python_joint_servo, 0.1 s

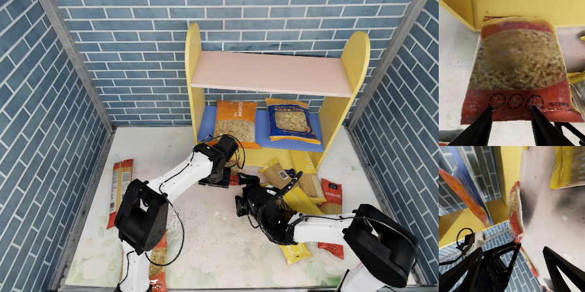R joints 49 95 41 30 23 113, 338 -11 118, 84 38 -39, -44 6 -90, 91. L joints -35 114 94 -56 -9 -25, 372 72 100, 29 -1 -96, -16 -99 -3, 56. Camera -114 59 882, 64 0 -77, -1 -100 -1
right.servo_j([0.859, 1.657, 0.713, 0.527, 0.401, 1.972])
right.gripper.move(0.091)
left.servo_j([-0.616, 1.987, 1.648, -0.975, -0.149, -0.443])
left.gripper.move(0.056)

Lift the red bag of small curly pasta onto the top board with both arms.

right.servo_j([0.862, 1.674, 0.704, 0.526, 0.413, 1.973])
right.gripper.move(0.092)
left.servo_j([-0.606, 1.987, 1.661, -0.900, -0.165, -0.446])
